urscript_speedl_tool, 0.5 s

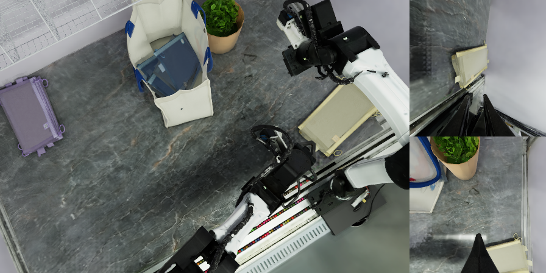R 221 816 430, -23 89 38, 86 0 51, 0. L 277 900 206, 63 50 60, 37 -87 34, 24. Camera 1010, 0 97 26, 100 0 0

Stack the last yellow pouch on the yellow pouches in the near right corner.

speedl(in_tool([0.000, 0.000, 0.000, 0.00, 0.00, 0.00]), a=5) # right
rq_move(255) # right
speedl(in_tool([-0.001, 0.030, -0.125, -0.05, 0.00, 0.01]), a=5) # left
rq_move(190) # left
